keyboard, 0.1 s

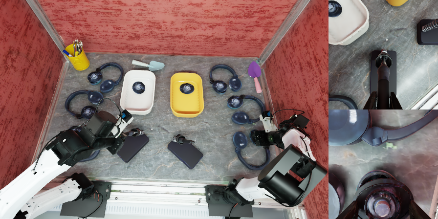R 462 861 265, -4 95 32, 99 0 12, 60. L -153 706 222, 35 85 39, 74 1 -67, 16. Camera 901, 1 90 43, 100 -1 0

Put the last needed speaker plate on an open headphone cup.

R> a1 r14 i2 l1 L> d2 f5 w3 x16
